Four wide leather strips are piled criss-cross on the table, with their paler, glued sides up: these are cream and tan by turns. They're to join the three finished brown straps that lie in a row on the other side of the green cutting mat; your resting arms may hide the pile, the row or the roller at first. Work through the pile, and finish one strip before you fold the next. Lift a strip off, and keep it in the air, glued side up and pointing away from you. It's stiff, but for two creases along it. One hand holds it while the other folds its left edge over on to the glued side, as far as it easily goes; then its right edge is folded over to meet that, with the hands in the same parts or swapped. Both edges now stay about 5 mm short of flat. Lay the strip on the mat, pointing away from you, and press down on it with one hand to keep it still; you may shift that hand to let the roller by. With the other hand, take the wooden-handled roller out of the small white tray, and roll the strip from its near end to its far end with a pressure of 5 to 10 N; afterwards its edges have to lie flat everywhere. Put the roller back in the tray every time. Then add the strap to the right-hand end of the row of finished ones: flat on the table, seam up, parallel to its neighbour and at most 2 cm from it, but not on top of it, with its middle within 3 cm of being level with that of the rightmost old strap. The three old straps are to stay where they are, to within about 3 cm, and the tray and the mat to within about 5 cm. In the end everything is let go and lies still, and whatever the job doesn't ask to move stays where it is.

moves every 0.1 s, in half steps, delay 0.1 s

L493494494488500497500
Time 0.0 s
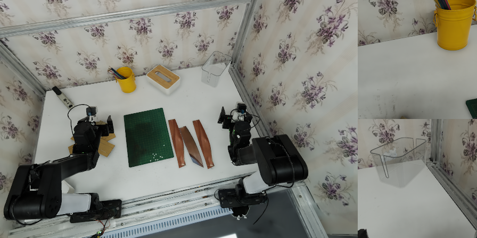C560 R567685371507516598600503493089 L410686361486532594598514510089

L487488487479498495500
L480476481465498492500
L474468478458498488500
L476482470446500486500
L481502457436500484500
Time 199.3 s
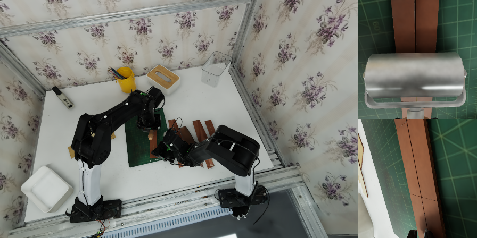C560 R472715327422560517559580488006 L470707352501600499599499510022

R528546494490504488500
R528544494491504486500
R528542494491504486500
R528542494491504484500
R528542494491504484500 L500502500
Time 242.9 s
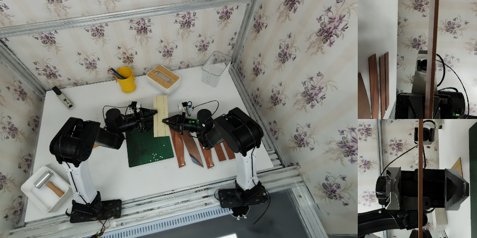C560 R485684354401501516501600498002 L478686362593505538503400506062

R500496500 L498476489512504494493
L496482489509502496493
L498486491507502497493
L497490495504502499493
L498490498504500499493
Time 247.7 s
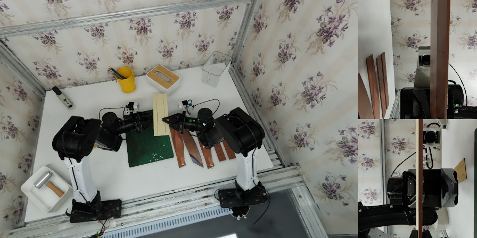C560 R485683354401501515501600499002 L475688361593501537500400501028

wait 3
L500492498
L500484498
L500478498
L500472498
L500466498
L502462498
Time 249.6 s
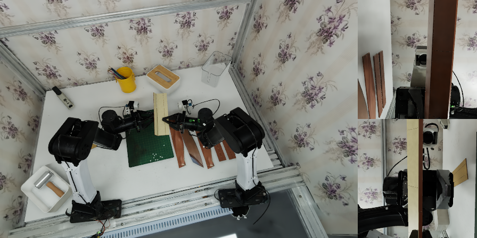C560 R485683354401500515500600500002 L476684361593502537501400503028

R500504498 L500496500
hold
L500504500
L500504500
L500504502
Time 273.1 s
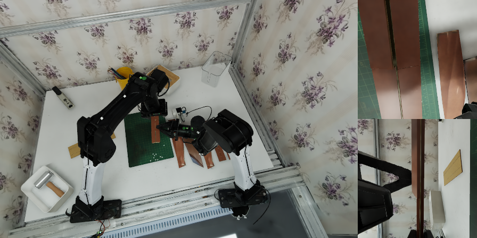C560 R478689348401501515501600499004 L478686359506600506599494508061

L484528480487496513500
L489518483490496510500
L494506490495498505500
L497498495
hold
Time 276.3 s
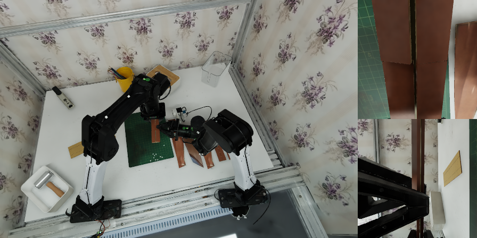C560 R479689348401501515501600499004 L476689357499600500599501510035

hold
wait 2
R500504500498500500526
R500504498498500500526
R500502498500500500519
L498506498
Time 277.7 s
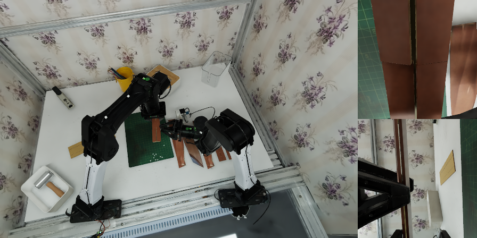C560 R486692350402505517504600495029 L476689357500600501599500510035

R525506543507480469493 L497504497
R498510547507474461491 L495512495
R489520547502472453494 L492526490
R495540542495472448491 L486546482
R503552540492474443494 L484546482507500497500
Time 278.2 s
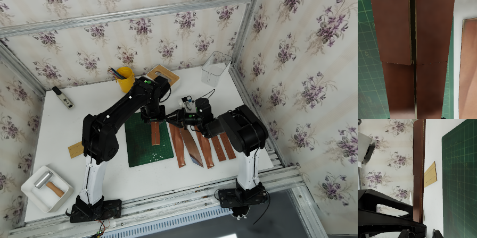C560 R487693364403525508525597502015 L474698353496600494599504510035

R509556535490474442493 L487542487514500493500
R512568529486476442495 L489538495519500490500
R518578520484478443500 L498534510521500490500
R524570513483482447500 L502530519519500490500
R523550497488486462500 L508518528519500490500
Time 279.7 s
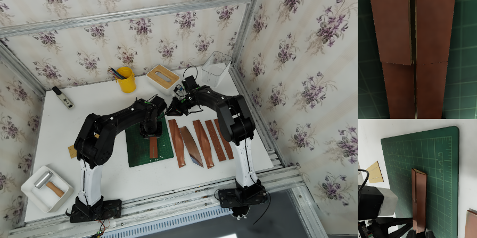C560 R488703374422561490561579505007 L470716348499600498599502510035

L500494508
L500494508
L500496508
L500494508
L500494508
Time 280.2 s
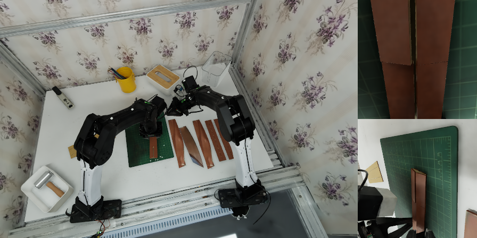C560 R488703374422561490561579505007 L470716348499600498600502509035

L500496508
L499496504
L498496491
L499496487
L499496487
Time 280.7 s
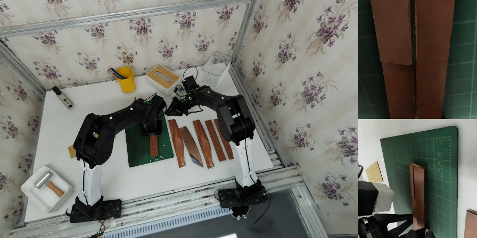C560 R488703374422561490561579505007 L471716351500600502599500510035

L498496489
L498496491
L497498493
L499498496
hold
hold
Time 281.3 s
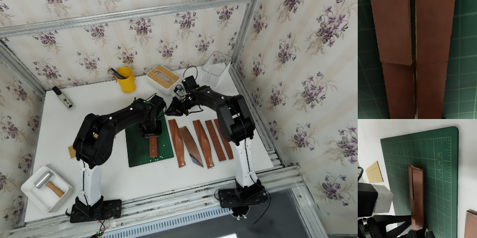C560 R488703374421561490561579505007 L470716350499600500599501510035

hold
hold
L502500500500500500523
L502500500500500500523
L502500500500500500514
hold
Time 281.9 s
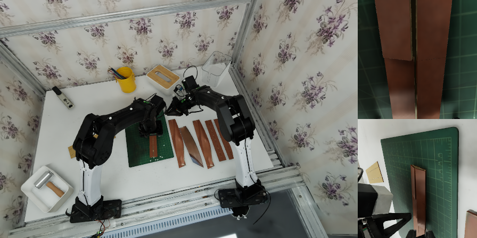C560 R488703374421561491561579505007 L470716350499600500599501510057

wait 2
L502484502504500501500
L502468502506500499500
L502436502514500501500
L501410504520500500500
R486502499 L470398506526496504500
R474506498 L439398507527490506500
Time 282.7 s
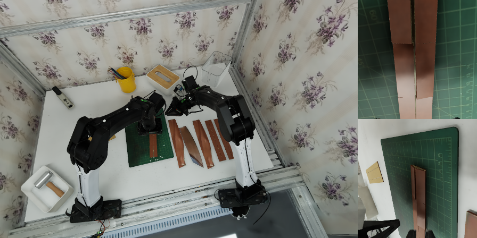C560 R488703374421561491561579505007 L470704350500600509600499509057

R449510497 L396430507523482507500
R430516494 L362464504518476510500
R412522490 L345490506514474511500
R410524492 L350494511516478510500
R429530498 L362488514521480507500
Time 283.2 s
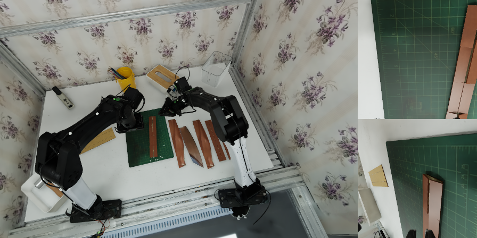C560 R475705373421560489559580505007 L445693348494598519597501526057

R448534505503504497500 L364482511523482507500
R472538506503506497500 L367482499523482507500
R484540507503506497500 L367484489521482509500
R493530505503504497500 L370486475520482511500
R497522503 L372486467520482511500
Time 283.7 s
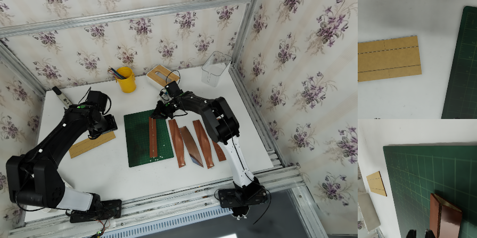C560 R468710374420559489559580505007 L416689343486595528591501543057

R498518500 L375488455518480510500
R500514498 L378490450518480510500
R500512498 L386494442516480512500
R500514498 L394500433516482510500
R500512498 L404504423514482509500
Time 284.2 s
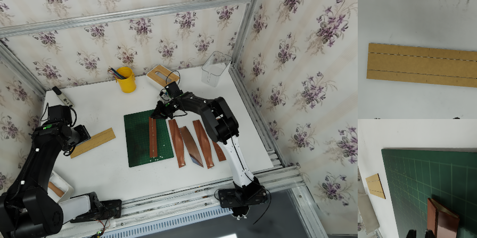C560 R468711374420560490559580505007 L391686327474591532580502560057

R499512496 L412506417512482509500
R499510494 L424510411512482509500
R499508494 L431514407510482508500
R501506494 L443520399511482507494
R501504496 L451520399509482506494
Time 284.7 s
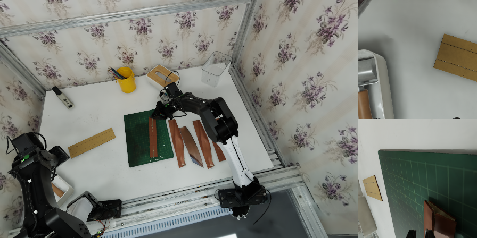C560 R468712374421561491561579505007 L375688302462588528563502578055

L467522409509486506491
L479522421507492506494
L488520446505498503494
L492516463505502503500
L494510488506508501500
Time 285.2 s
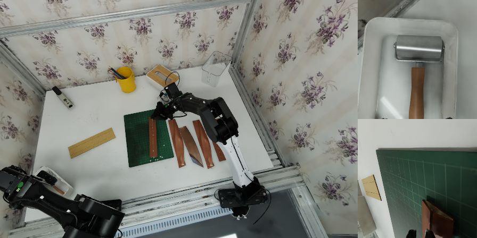C560 R468712374421561491561579505007 L370691282454586523548502587044

L497508503504510501500
L495504511504510501500
L495504511504508501500
L493504511504506501500
L493504511504504499500
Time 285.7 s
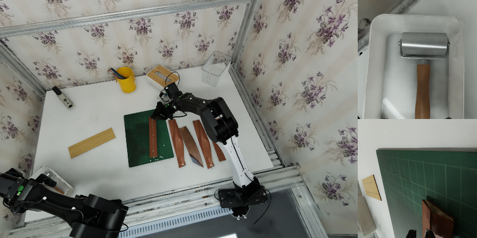C560 R468712374421561491561579505007 L370692282455586525551502586044

L494504509
L492502506
L493498505
L493496503
L496498501
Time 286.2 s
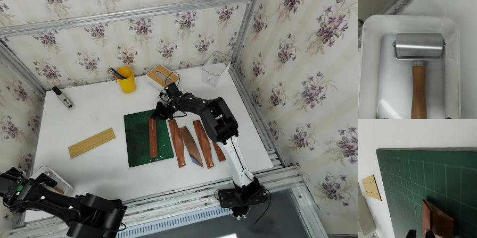C560 R468712374421561491561579505007 L370693283456586527553500585044

hold
hold
hold
hold
R502508498
R503520497
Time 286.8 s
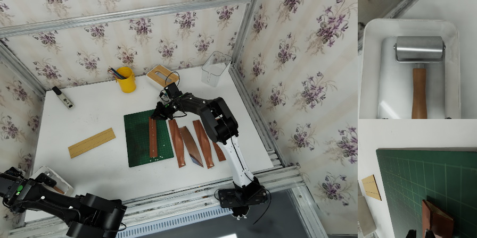C560 R468712374421561491561579505007 L370692283456585527553501585044

R503524497500498500500
R502528498
R504526501
R506530499
R510536500
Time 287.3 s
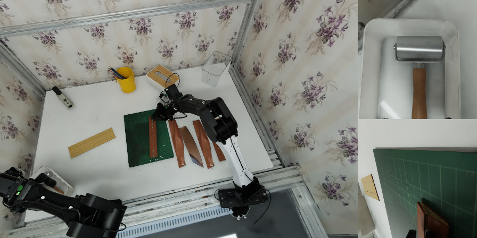C560 R468715373420560490559580506006 L370692283456585527553501585044

R513538499
R515536499
R515536499499500494500
R515536499499500494500
R515536499498502491500
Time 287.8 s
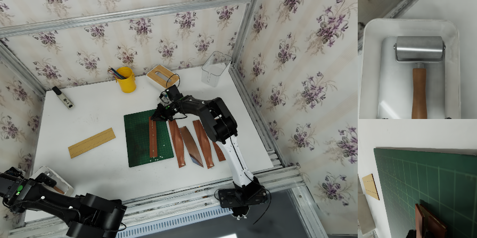C560 R468715373419558490558582507006 L370692283456585527553501585044

R515536499498502491500
R515536499498502491500
R513534499498502491500
R513532497498502491500
R513532497498502491500
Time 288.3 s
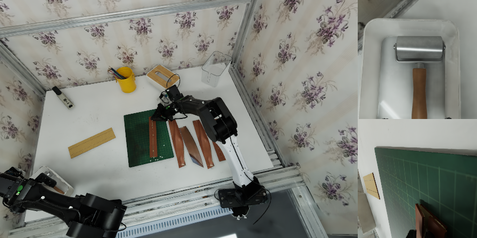C560 R468715373419557490557582507006 L370692283456585527553501585044

R513532497498502491500
R513532497498502491500
R513530499498502489500
R513530499498502489500
R513530499498502489500 L492512506501500504500
R513530499498502489500 L485524513505500507500
R513530499496502489500 L470544522508500512500
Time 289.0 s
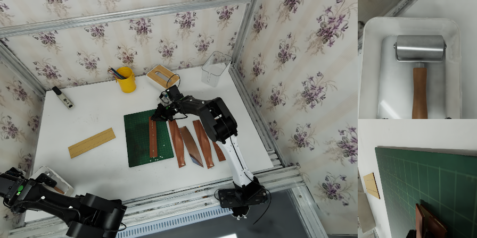C560 R468715373418557489556582507006 L370695283456586526552500585044

R513530497496502489500 L456548533510502519500
R513528499496504491500 L455526529510502519500
R513526497496504491500 L451518528511500523500
R513526499496504491500 L449510525511498523500
R513526499496504491500 L460510524510500521500
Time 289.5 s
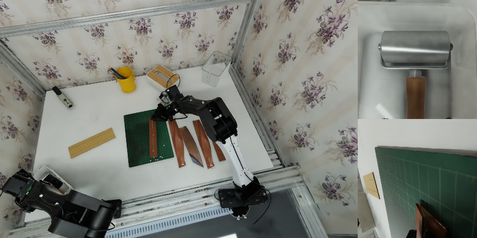C560 R468715373419557489556582508006 L367707286454584529553499585044

R513526499496504491500 L465510519507500516500
R513524499496504491500 L468508515507500516500
R513524497496504491500 L470508514505500513500
R513524497496504491500 L475502513505500513500
R513524497496504491500 L477500511506500512500
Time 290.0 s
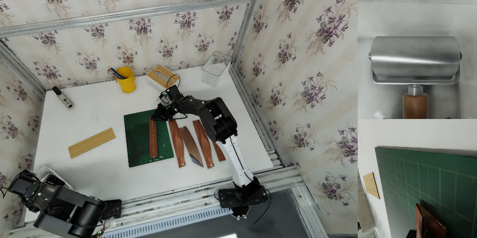C560 R468715373419557489556582508006 L364713287452583530553500585044

R513522499496504491500 L481502510504500509500
R513522499496504491500 L483504511504500509500
R513522497496504491500 L483504511504500509500
R513520497496504491500 L483504511504500509500
R513520497496504491500 L484498509505500507500
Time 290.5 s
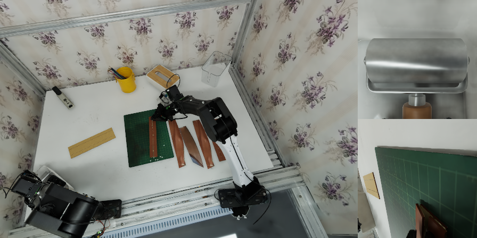C560 R468715373419557489556582508006 L363715288451582530553500585044

R513520497496504491500 L500500500500500500500
R513520497496504491500
R513518499496504491500
R513518499496504491500
R513518497496504491500 L500498502
R513518497496504491500 L495496503
R513516497496504491500 L492494506500500502500
R513516499496504491500 L490494508
R513516497496504491500 L490494508
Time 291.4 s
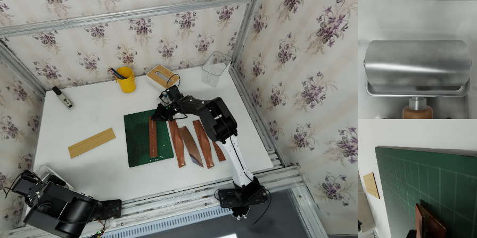C560 R468715373419557489556582508006 L363715288451582530552501585044

R513514497496504491500 L490494506
R513514497496504491500 L490494506
R513514497496504491500 L490494506
R513514499496504491500 L492494506
R513512499496504491500 L492494506
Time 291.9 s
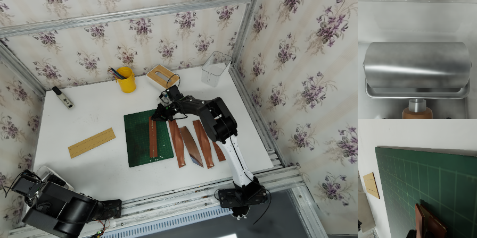C560 R468715373419557489556582508006 L363715288451582530552500585044

R513512499496504491500 L493494505
R513512497496504491500 L493494505
R513512497496504491500 L492488506
R513510499496504491500 L493482505
R513510497496504491500 L493484505
R513510497496504491500 L493484505
R513510497496504491500 L492484506
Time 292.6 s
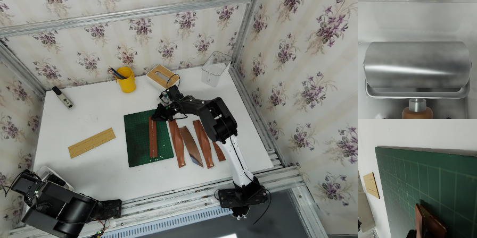C560 R468715373419557489556582508006 L363715288452583529552501585044

R513508497496504491500 L490484506
R513508499496504491500 L490484506503502505500
R513508499496504491500 L490484506505502505500
R513508497496504491500 L492486506505502505500
R513508497496504491500 L495490505
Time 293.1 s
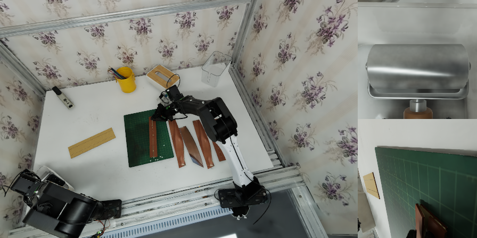C560 R468715373419557489556582508006 L362714289451582529552501585044

R513506499496504491500 L497494503
R513506497496504491500 L497496503
R513506497496504491500 L497498503
R513504497496504491500
R513504497496504491500
R513504497496504491500
R513504499496504491500 L498504502
R513504497496504491500 L497508503
R513504497496504491500 L497508503500500500460
R513504497496504491500 L498508502500500500460
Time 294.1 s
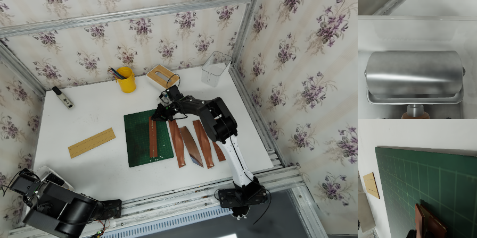C560 R468715373419557489556582508006 L362714289451581531553500585022

R513504497496504491500 L498504498500498500478
R513504499496504491500 L498504498498498500478
R513504497496504491500 L500504498498500500478
R513504497496504491500 L500504498
R513504497496504491500 L499504496
R513504499496504491500 L501504496
R513504497496504491500 L500504498
R513504497496504491500 L502504498
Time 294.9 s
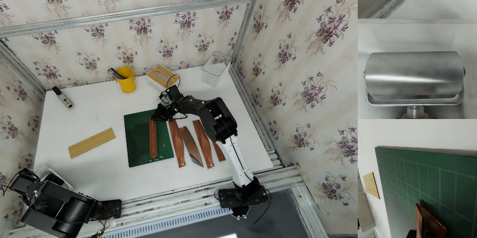C560 R468715373419557489556582508006 L361714290451581531553500585022

R513504497496504491500 L503504497
R513504497496504491500 L501504496
R513504497496504491500 L501504496
R513504497496504491500 L497492495
R513504497496504491500 L493482494
R513504497496504491500 L487464493
R513504497496504491500 L479446491
R513504499496504491500 L475426494
R513504497496504491500 L473406502504502509490
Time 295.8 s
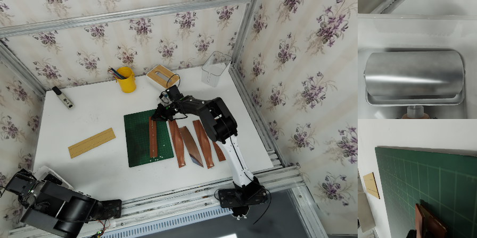C560 R468715373419557489556582508006 L361711287455585528552500585022

R513504499496504491500 L477396509506504512490
R513504499496504491500 L486398509506502510490
R513504499496504491500 L492414506505502507490
R513504497496504491500 L497430505505502505490
R513504497496504491500 L497450505505502505490
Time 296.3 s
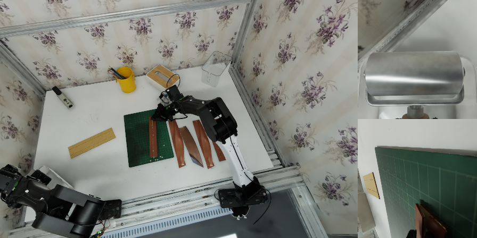C560 R468715373419557489556582508006 L359697288453584528552500585022

R513504499496504491500 L494460507505502507490
R513504497496504491500 L490464508506502510490
R513504497496504491500 L484462509508502512490
R513504497496504491500 L479458512507502514490
R513504499496504491500 L479458512507502516490
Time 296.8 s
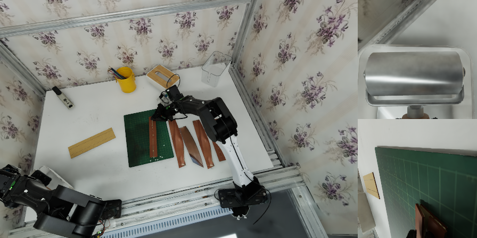C560 R468715373419557489556582508006 L360697287456585528552499585022

R513504497496504491500 L479462512507502516490
R513504499496504491500 L486476507506502512490
R513504497496504491500 L490488506503502507490
R513504499496504491500 L493496505
R513504497496504491500 L493496503
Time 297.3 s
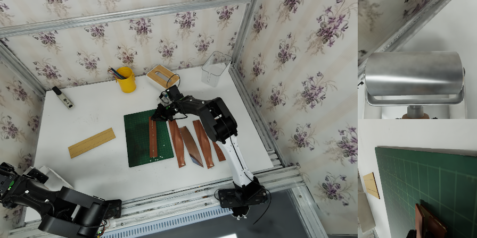C560 R468715373419557489556582508006 L359693288452582530553500585022

R513504497496504491500 L494496501
R513504499496504491500 L496498501
R513504497496504491500
R513504497496504491500
R513504499496504491500 L500484498
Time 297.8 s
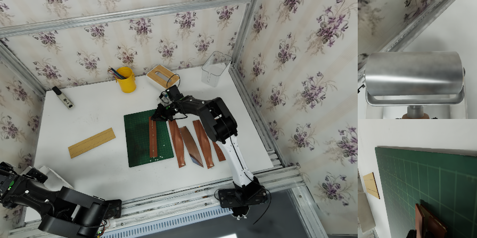C560 R468715373419557489556582508006 L358692288450581531553500585022

R513504497496504491500 L500468498
R513504499496504491500 L513448515498504498490
R513504497496504491500 L530442531497508493490
R513504497496504491500 L562464569494516488490
R513504497496504491500 L587490595491520484490
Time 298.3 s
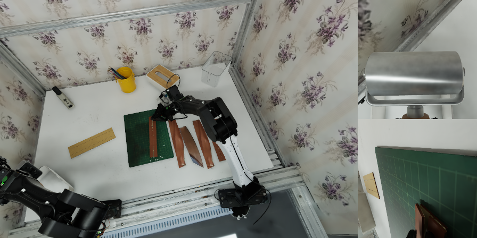C560 R468715373419557489556582508006 L358680296449579535559502581022

R513504499496504491500 L609514607486522478490
R513504499496504491500 L613520599481518477490
R513504499496504491500 L615520583474512478490
R513504497496504491500 L617516573470510479490
R513504497496504491500 L625518555466508480490
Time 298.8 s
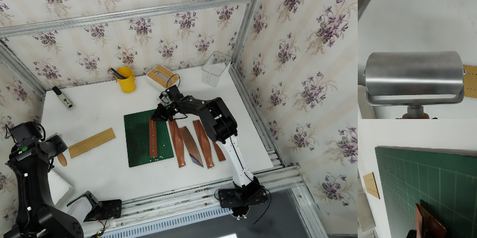C560 R468715373419557489556582508006 L383680324471586542581498559022

R513504499496504491500 L632522540461508481490
R513504499496504491500 L639528519457510482490
R513504497496504491500 L643530503454512486490
R513504497496504491500 L646532481451512489490
R513504497496504491500 L647532467451514491490
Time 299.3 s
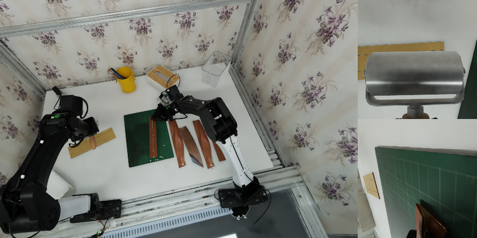C560 R468715373419557489556582508006 L416681339491595531591495541022

R513504499496504491500 L643534448450514495490
R513504499496504491500 L638534435448514496490
R513504497496504491500 L629532418447514498490
R513504497496504491500 L621528408445514500490
R513504499496504491500 L610526394444514504490
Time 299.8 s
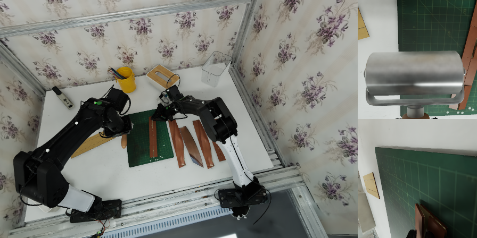C560 R468715373419557489556582508006 L451685337504599513597493523022

R513504497496504491500 L602524385443514508490
R513504497496504491500 L585528386444512510490
R513504499496504491500 L570532389446512512490
R513504497496504491500 L531546409456504515490
R513504499496504491500 L501558424463500518490
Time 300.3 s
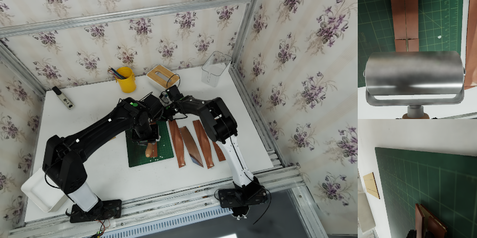C560 R468715373419557489556582508006 L476689325510599492599491508022

R513504499496504491500 L474562441471496520490
R513504497496504491500 L462568450475494521490
R513504499496504491500 L458570452477494521490
R513504499496504491500 L459568454479496522490
R513504497496504491500 L461550456479496520490
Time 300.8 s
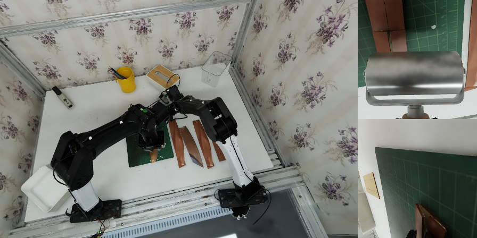C560 R468715373419557489556582508006 L478698323510599489599491508022

R513504497496504491500 L461536456479496520490
R513504497496504491500 L459526456479496520490
R513504497496504491500 L458522452479496522490
R513504499496504491500 L454522449477496521490
R513504499496504491500 L453522446476496523490
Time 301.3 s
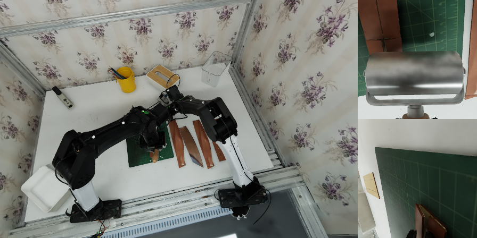C560 R468715373419557489556582508006 L479700324511599489599490509022

R513504497496504491500 L456520451477496521490
R513504499496504491500 L464512459482498518490
R513504497496504491500 L472504471487498513490
R513504497496504491500 L478498479492500510490
R513504497496504491500 L485496486494500507490
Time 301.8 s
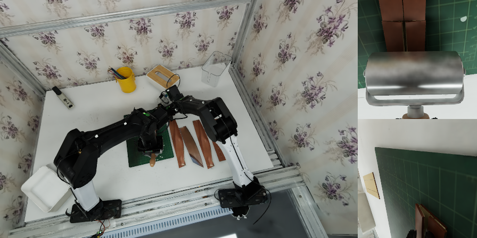C560 R468715373419557489556582508006 L474703319504598481599498511022

R513504497496504491500 L490496492
R513504497496504491500 L495498495
R513504499496504491500
R513504497496504491500
R513504497496504491500
